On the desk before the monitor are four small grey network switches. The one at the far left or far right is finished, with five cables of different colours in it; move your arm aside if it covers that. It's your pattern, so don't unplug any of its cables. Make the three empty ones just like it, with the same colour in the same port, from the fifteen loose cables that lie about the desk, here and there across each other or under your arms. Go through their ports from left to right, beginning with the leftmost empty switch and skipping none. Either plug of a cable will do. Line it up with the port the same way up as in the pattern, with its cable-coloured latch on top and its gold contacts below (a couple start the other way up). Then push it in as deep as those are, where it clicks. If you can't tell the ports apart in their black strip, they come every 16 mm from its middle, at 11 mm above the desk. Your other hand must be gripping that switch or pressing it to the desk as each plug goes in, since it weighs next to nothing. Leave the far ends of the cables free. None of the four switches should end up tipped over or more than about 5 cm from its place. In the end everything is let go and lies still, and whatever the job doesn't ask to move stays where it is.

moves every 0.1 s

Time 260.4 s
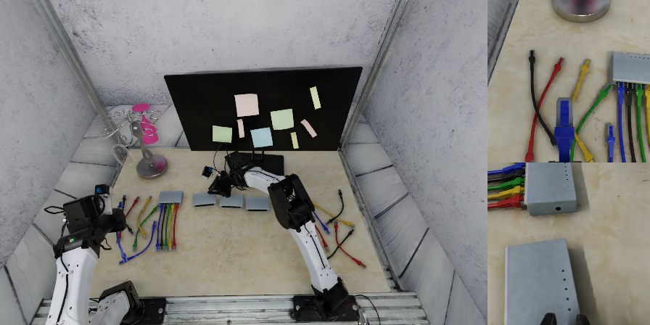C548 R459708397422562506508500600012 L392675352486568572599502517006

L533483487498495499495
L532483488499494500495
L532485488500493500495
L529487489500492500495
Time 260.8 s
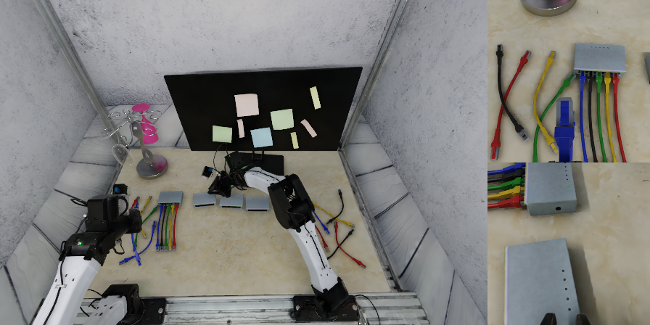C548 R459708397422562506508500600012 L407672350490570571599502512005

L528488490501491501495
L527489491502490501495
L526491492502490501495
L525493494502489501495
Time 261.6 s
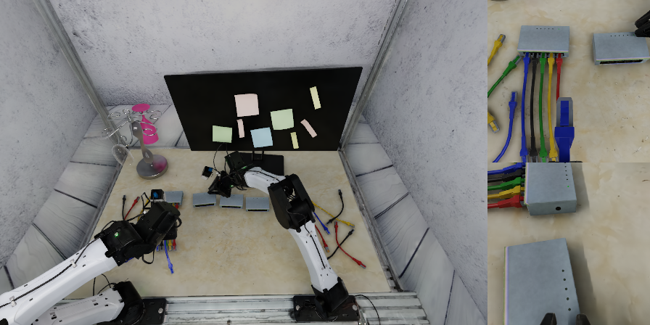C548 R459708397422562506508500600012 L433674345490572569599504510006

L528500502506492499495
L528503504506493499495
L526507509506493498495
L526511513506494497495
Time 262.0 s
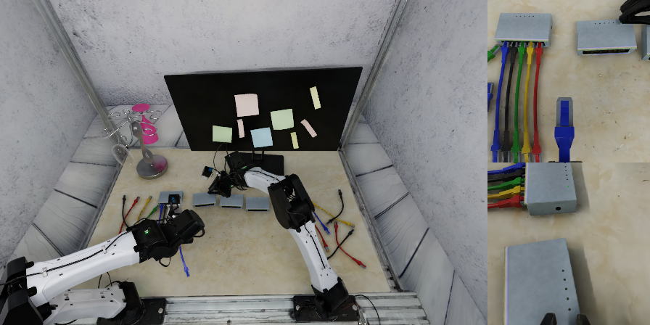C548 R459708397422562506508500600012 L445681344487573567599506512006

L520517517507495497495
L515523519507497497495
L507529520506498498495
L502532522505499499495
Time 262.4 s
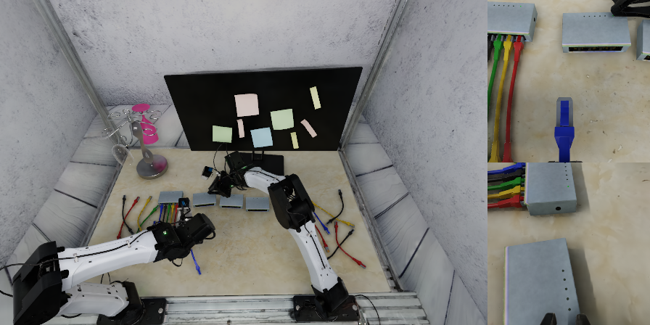C548 R459708397422562506508500600012 L449690348487572568599504514006

L500531525505500499495
L501532525504501499495
L503532525504503499495
L505530525504503498495
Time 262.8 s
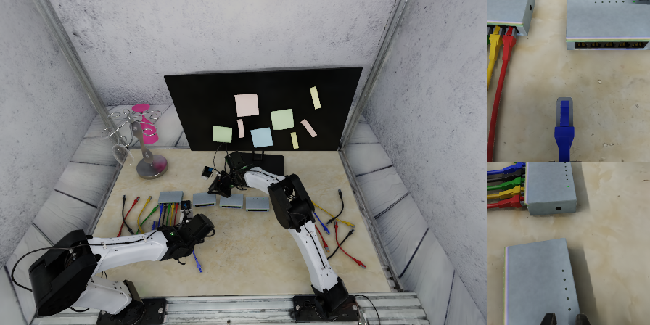C548 R459708397422562506508500600012 L447704354485571568599505516006

L506518520504503498495
L506511522504503498495
L505508522504502498495
L501510522503502499495
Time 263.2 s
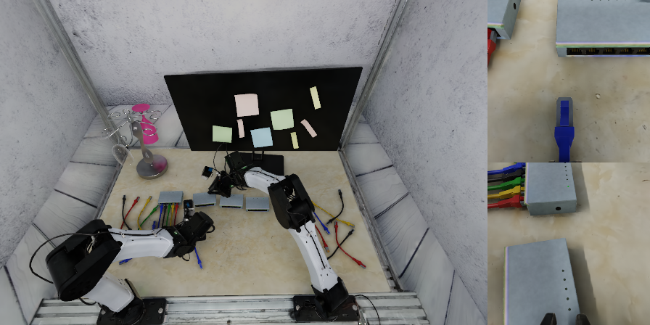C548 R459708397422562506508500600012 L448709359487570570599503515006

L501510517
L501506515
L501503514
L499502513
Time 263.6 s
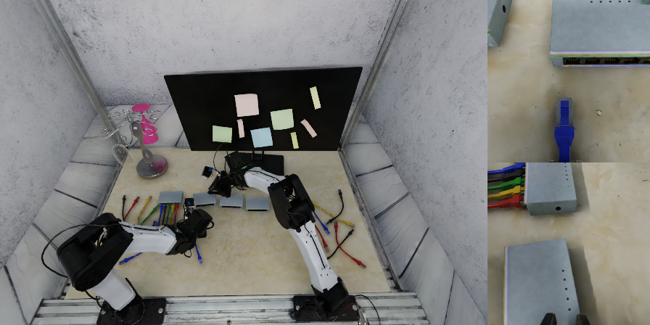C548 R459708397422562506508500600012 L448713364489570570599502514006

L500500513
L500499513
L501499514
L502497514
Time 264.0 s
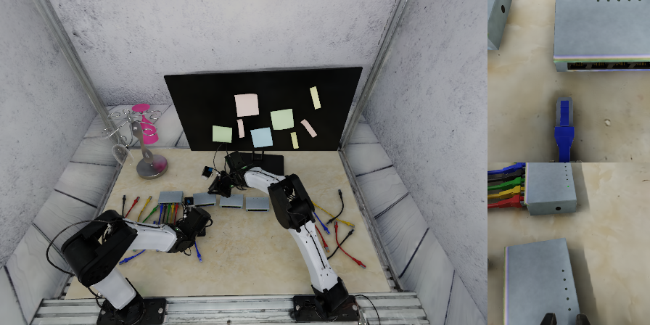C548 R459708397422562506508500600012 L446715366488571570599503513006

L503495512
L504494509
L503494508
L502495507
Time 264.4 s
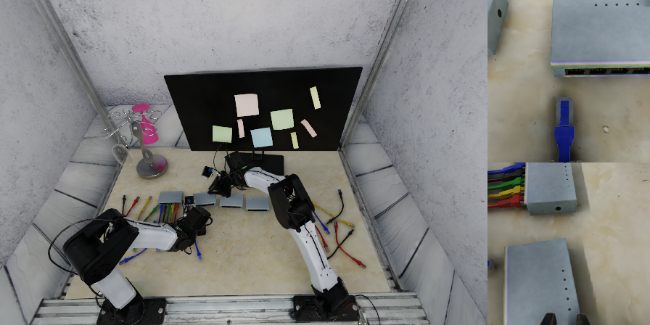C548 R459708397422562506508500600012 L447715367489570570599503513006

L502495507
L502496506
L501498503
hold
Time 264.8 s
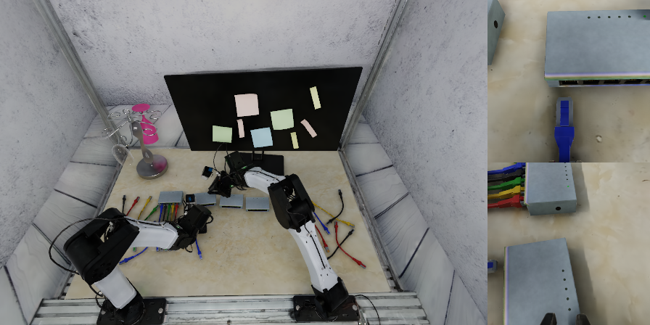C548 R459708397422562506508500600012 L448714369489570571599502512006

hold
hold
R490502498 L502501502500498500495
R480503497 L504502503
R470505496 L504501503
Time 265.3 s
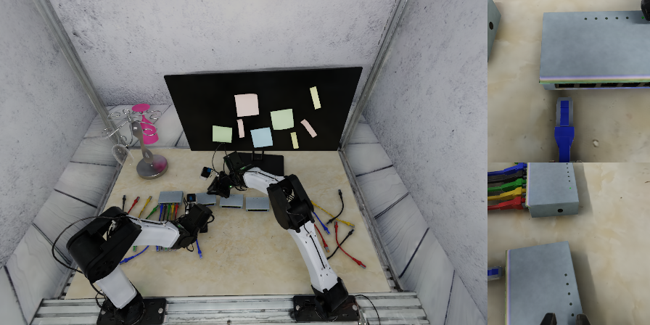C548 R456708396422562506507500600012 L449714370489570571599503513006

R465507497
R475505500
R482507503 L498500498
R486508506 L498500498
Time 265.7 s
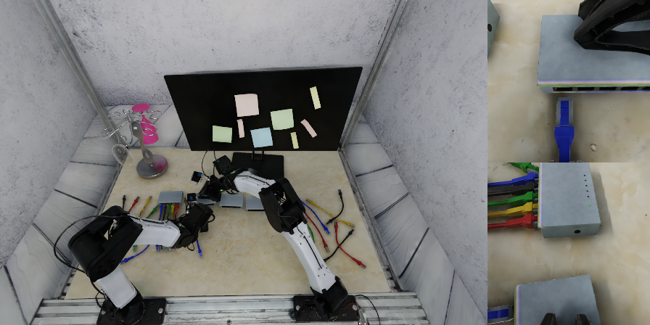C548 R448710392422563504505501600012 L449714370489569571599502513006

R485509507 L498500498
R489507507
R492506502 L500500500
R496509498 L500500502
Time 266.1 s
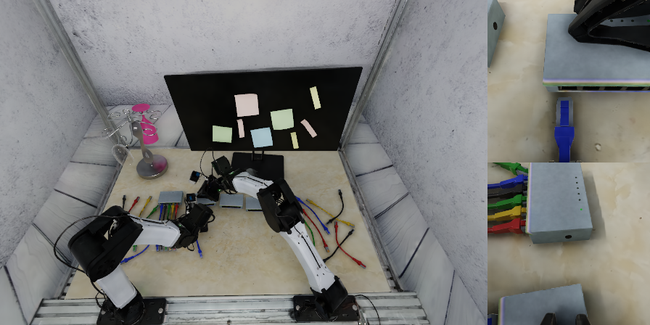C548 R446712394422562506507499600012 L448714370488569571599503515006

R498511496 L501500504
R500514494 L500500505
R502515493 L500501505
R502515492497500497500 L500501504
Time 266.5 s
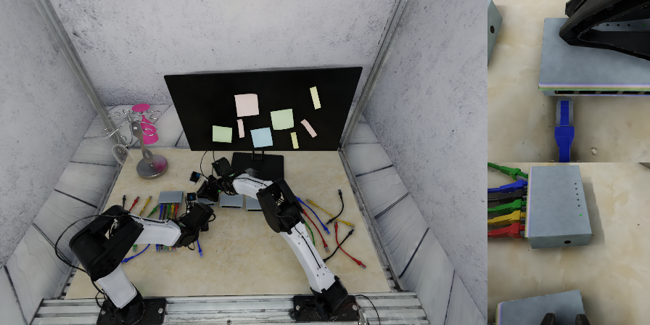C548 R445712395420559507507497600012 L449714371488569571599502515006

R503515492497500496500 L500501503
R503515492496500496500 L499501502
R503515492496500496500 L499501502
R503516492496500496500 L499501502
R503515492496500496500
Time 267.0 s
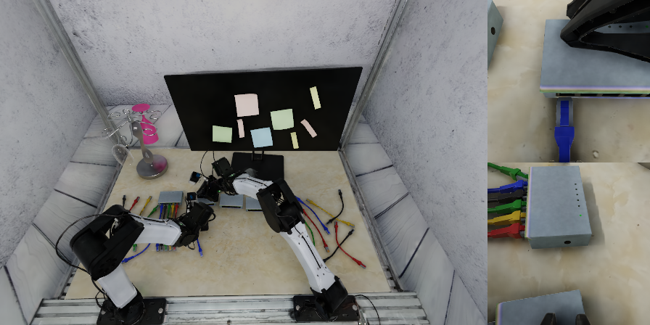C548 R445712395420559507507497600012 L448714371487569571599503515006

R503515492496500496500
R503515493496500496500 L502500501
R503514493496500496500 L502500503
R502514494497500496500 L502500504
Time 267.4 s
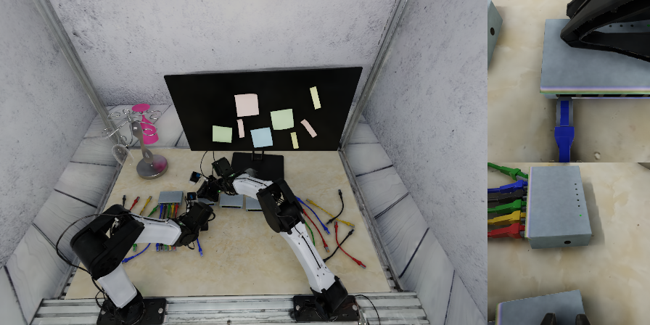C548 R445712395420559507507497600012 L448714371487570571599503514006

R502513494497500496500 L501499504
R502513494497500497500 L502499502
R502512493496500497500
R502512493496500497500
R502512493497500497500
R502512493497500497500
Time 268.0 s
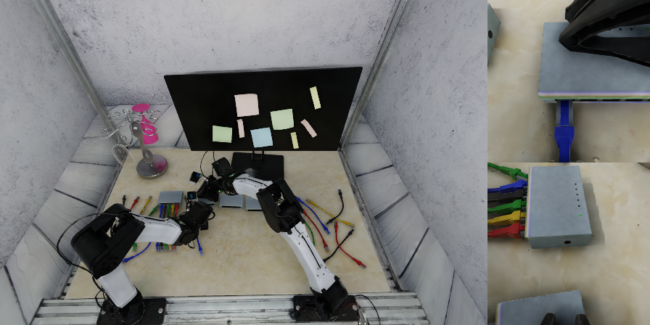C548 R445712395420559507507497600012 L448714372488570571599503514006

R502512493497500497500
R502512493496500497500
R502512493496500497500
R502512493496500497500
R502512493496500497500
R502512493496500497500
R502512493496500497500
R502512493496500497500 L500500501
R502512493496500497500 L499500502
R502512493496500497500 L499499503
R502512493496500497500 L498499504
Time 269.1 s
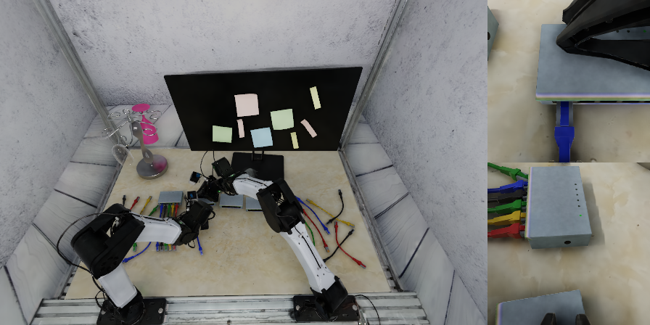C548 R445712395420559507507497600012 L449714372488570571599502514006

R502512493496500497500 L498499506
R502512493496500497500 L498499507
R502512493496500497500 L499499508
R502512493496500497500 L499499508
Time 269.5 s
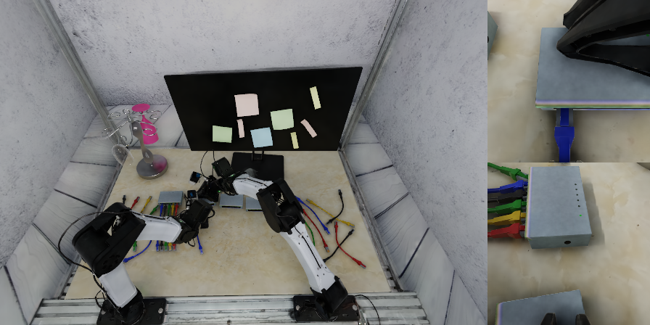C548 R445712395420559507507497600012 L448714374488570570599502514006

R502512493496500497500 L499499507
R502512493496500497500 L499499505
R502512493496500497500 L499499503
R502512493496500497500 L499499503
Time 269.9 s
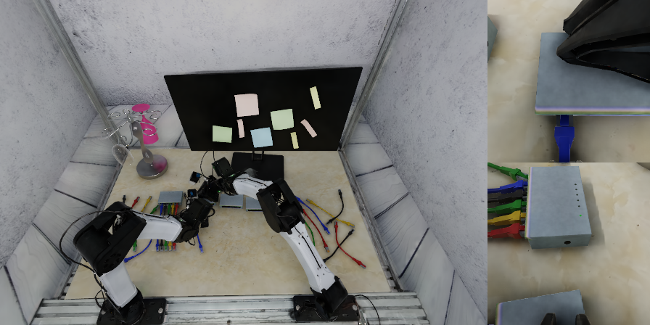C548 R445712395420559507507497600011 L448714375488570571599502514006

R502512493496500497500 L499500503
R502512493496500497500 L499499503
R502512493496500497500 L499499503
R502512493496500497500 L500499503
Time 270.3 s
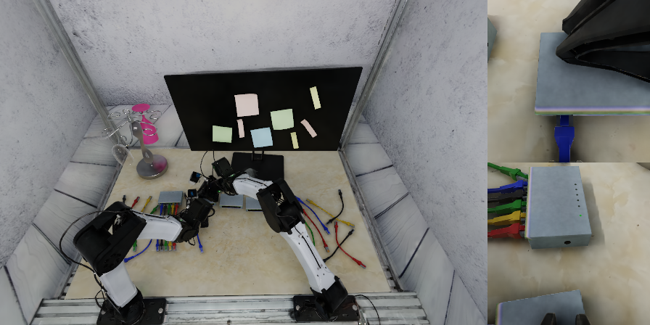C548 R445712395420559507507496600011 L448714375488570570599503514006

R502512493496500497500 L500499503
R502512493496500497500 L500499503
R502512493496500497500 L500499503
R502512493496500497500 L500499502
R502512493496500497500 L500499503
R502511493496500497500 L500500501501499499514
R502510494496500497500 L500500500501499499510
R502508494496500497500 L500499499501499500511
R502505494496500497500 L500498495
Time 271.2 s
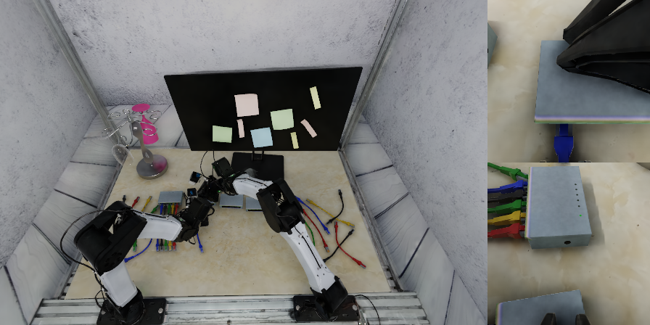C548 R445712395420559507507496600011 L448714376488569572599502514016

R501485497496500497500 L500487493
R500465500496500497500 L500476491
R501467501497500497500 L489468493
R500469504 L478465494
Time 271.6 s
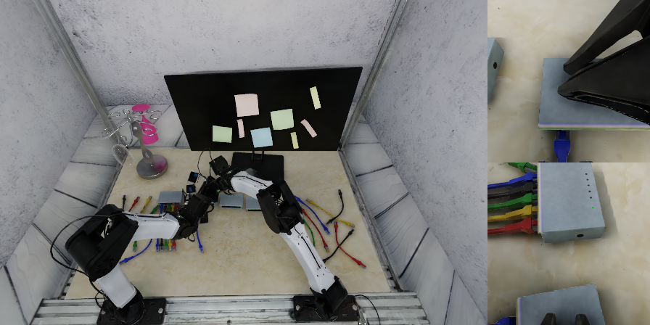C548 R446712391425566503507504600011 L448707377489568573599500515018

R498471510504500504500 L465476495498499502500
R496468515506500506500 L457488494496499503500
R495468515506500507500 L456498492495500504505
R495468515507500507500 L457505489494502504505
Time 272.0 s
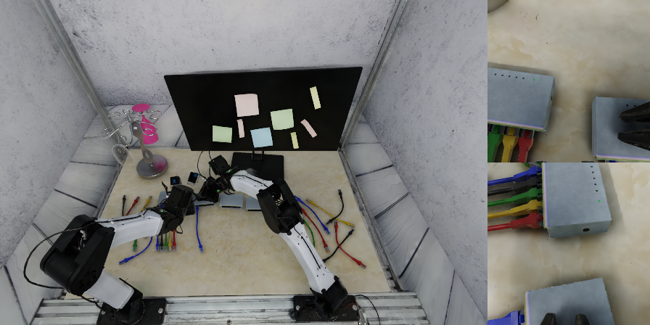C548 R447712390426568501507506600011 L436699380486566574598499520020

R495470515507500507500 L459506490494503503506
R494473512507500507500 L461505492495503502500
R495477510506499506500 L463503494496503502505
R497481507504499505500 L465503495497504501500
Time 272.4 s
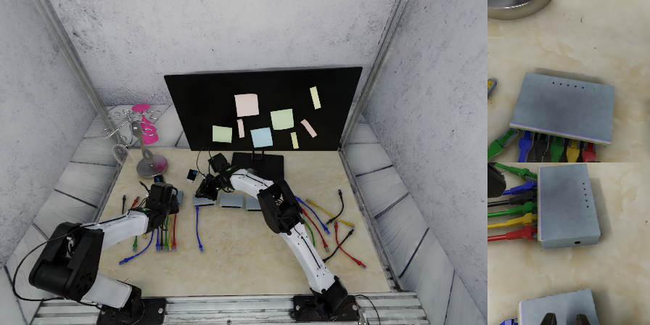C548 R446709392425566504507503600011 L420699380482568571597501523027

R507484507503499504500 L466504496498504501505
R516489506502500503500 L466504496499504500500
R525495505 L468504497499504500505
R529502503 L468504498499505500500
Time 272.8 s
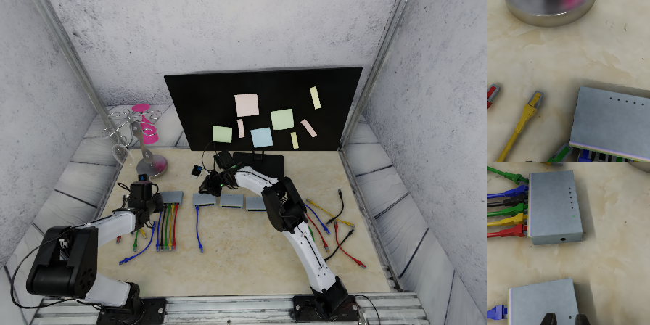C548 R450705396422563506508500600011 L403699382480568570597502526034

R526508501 L469505499499505500500
R521513498 L470507501499505500500
R512510495 L471509502498505500500
R505505493 L471508504499505499500
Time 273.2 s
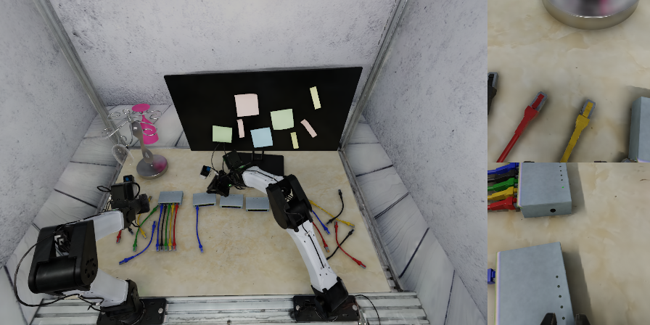C548 R457708398423563506508500600011 L389702382478569569596503527034

R500500494 L470505507501504499500
R500499493 L471504509502504499500
R500500493 L485502507501505500500
R500501493 L489503507501505500500
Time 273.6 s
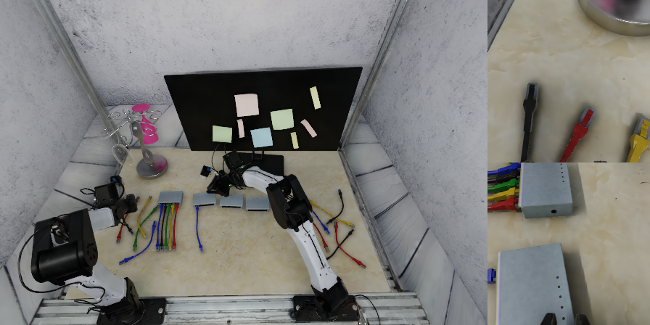C548 R457708398422562506508500600011 L377704383477569568596503529034

R500500494 L491503506501505499500
R501500496 L489505506501504499500
R501500498 L491505503
R500501499 L496504503501503499500
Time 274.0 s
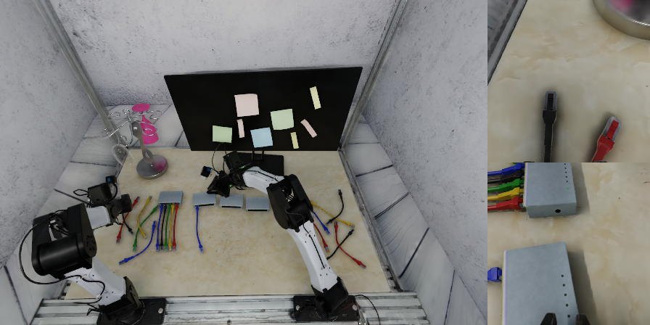C548 R457708397422562506507500600011 L371706385477569569596503528034

L499503504501503499500
L498504503
L498504503
L499504502
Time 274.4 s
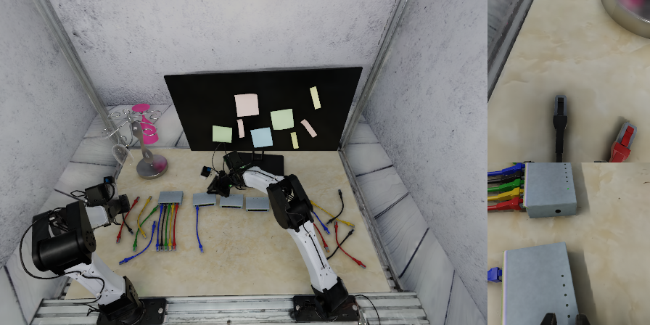C548 R457708397422562506507500600011 L368707385478569569596503528034

L500503503
L500503502
L502502502
L504502501
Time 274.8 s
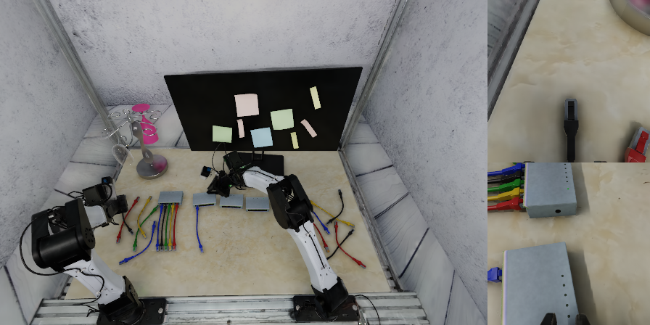C548 R457708397422562506507500600011 L366708386477568569596503528034

L506501501
L507500501
L507500501
L507501500
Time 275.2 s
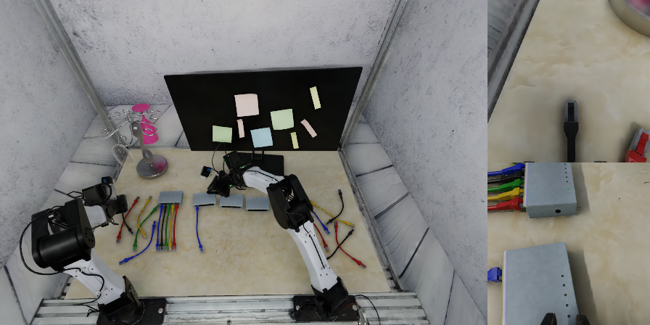C548 R457708397422562506507500600011 L366708386478568570596503527034

L507501500
L506501500
L505501499
L503501499
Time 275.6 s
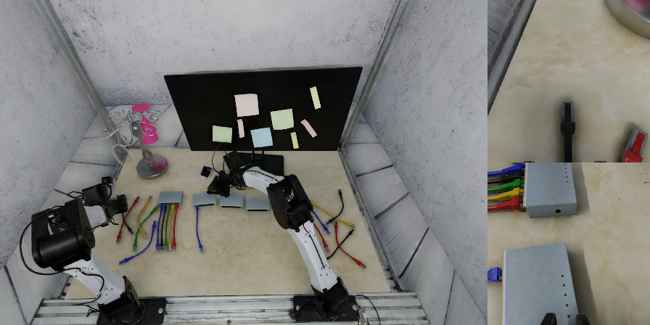C548 R457708397422562506507500600011 L366708386479568570596502526034

L503501498
L502501498
L502501498
L502501498
L502501498
L502501498
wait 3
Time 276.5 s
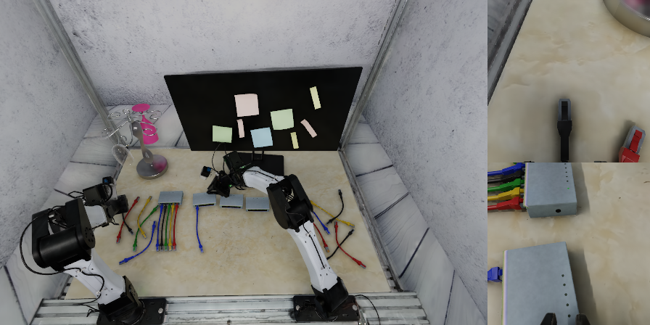C548 R457708397422562505507500600011 L367709386480569570597502526034

hold
hold
L499498500
L499498501
L499505502
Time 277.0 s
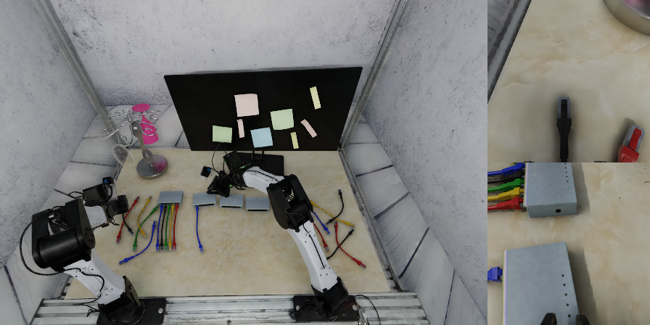C548 R457708397422562505507500600011 L367709386480569570597502526034

L498510503
L498514504
L498517504
L499516503
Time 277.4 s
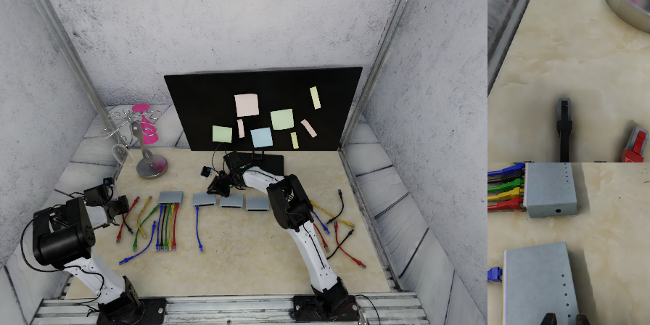C548 R457708397422562505507500600011 L367711386480569570597502526034

L498514503
L498513504
L497515504
L497516504
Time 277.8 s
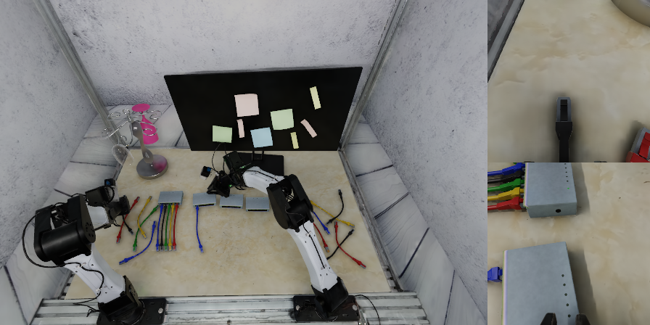C548 R457708397422563505507500600011 L367713387480569570597502526034

L498513503
L498510503
L498507503
L498507502
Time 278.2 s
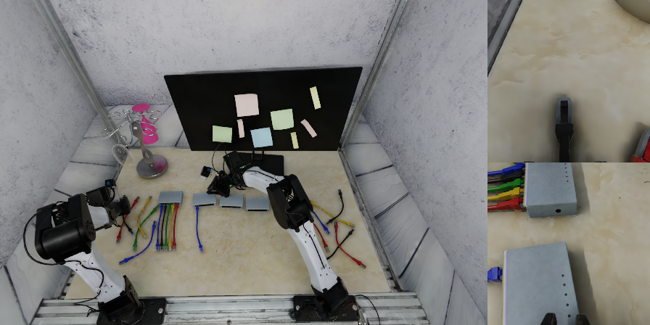C548 R457708397422563505507500600011 L367714387480568570597502526034

L499508502
L499508501
L499507501
L499503501
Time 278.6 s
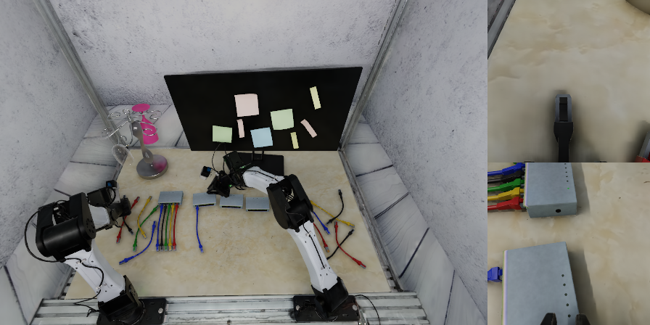C548 R457708397422563505507500600011 L367716387480569570597502526034

L498500501
hold
hold
hold
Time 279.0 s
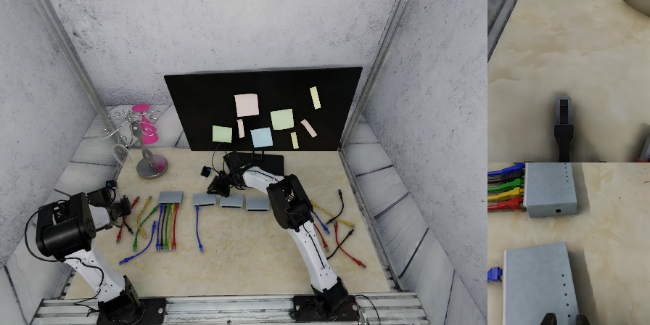C548 R457708397422563505507500600011 L366716388480568570597502526034

hold
L499500500500499500465
L499500500500499500465
L499500500500499500485
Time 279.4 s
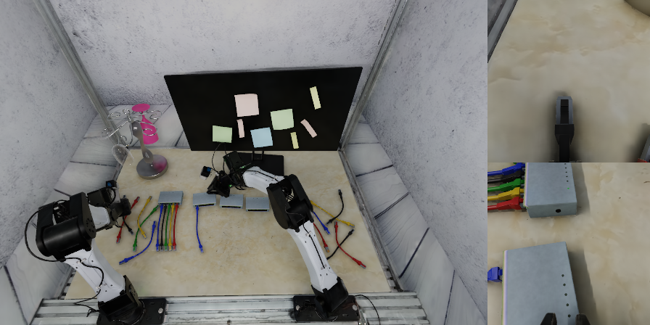C548 R457708397422563505507500600011 L366716388480569570597502526006

L499500500500499500495
L500500500500500500495
L500500500500500500495
L503483497
L505466494
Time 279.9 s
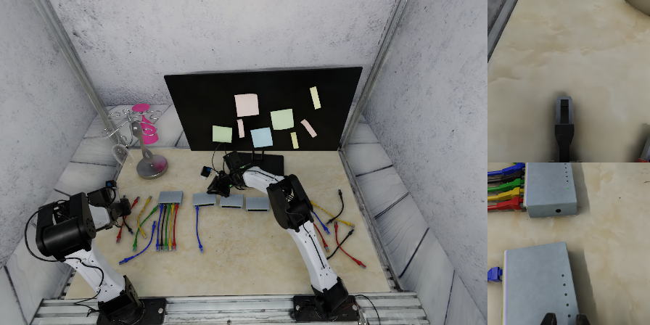C548 R457708397422563505507500600011 L367715387480569569596502526006

L512445488
L517427485501502501495
L526426480
L531433476497502499495
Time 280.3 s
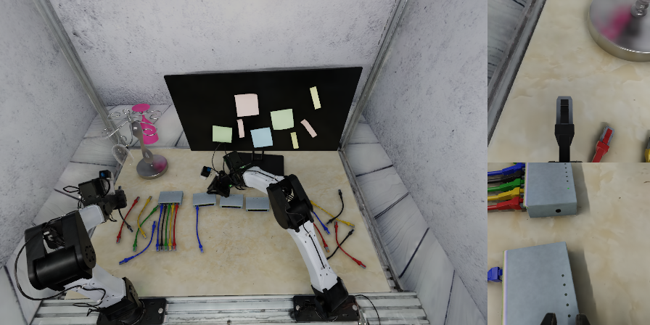C548 R457708397422563505507500600011 L370696385479565573597503525006

L537447471495502498495
L539457469493501497495
L537469468493500497495
L535474470494500498495
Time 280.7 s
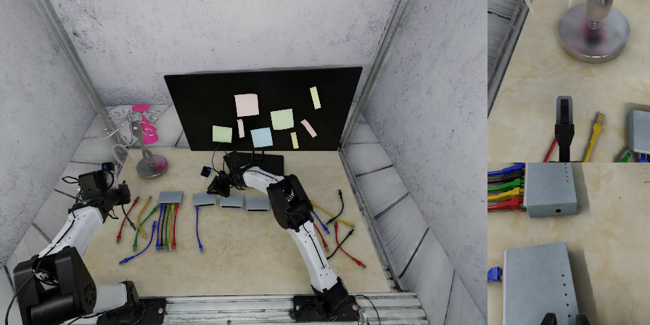C548 R457708397422563505507500600011 L384678378483566573598502521006

L533479471495499498495
L533480473496499499495
L534480474
L533481475
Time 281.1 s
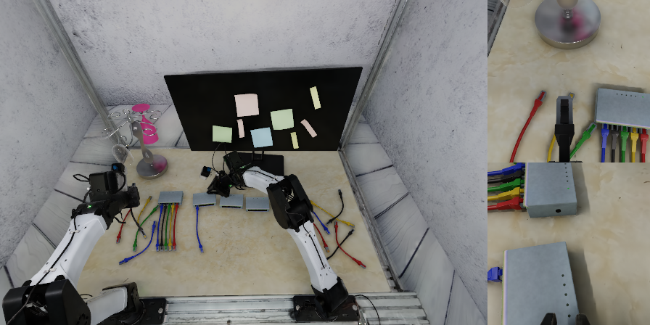C548 R457708397422563505507500600011 L397673372486569571598502518006

L533483474499497500495
L532485475500496500495
L531488475500496500495
L530490475500495500495
